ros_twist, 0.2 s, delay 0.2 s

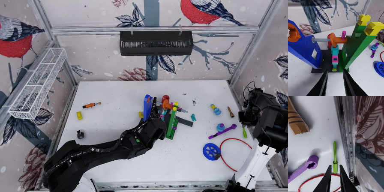R 351 -511 45, -5 -19 -98, -24 -95 20, 20. L 302 -4 179, 80 -35 -48, -40 -92 1, 35. Camera -126 71 876, 65 0 -76, -1 -100 0

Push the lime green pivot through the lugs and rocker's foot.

right_twist: {linear: {x: 0.002, y: -0.003, z: -0.026}, angular: {x: 0.00, y: 0.00, z: 0.00}}
right_gripper: {position: 0.020}
left_twist: {linear: {x: 0.000, y: 0.000, z: 0.000}, angular: {x: 0.00, y: 0.00, z: 0.00}}
left_gripper: {position: 0.035}
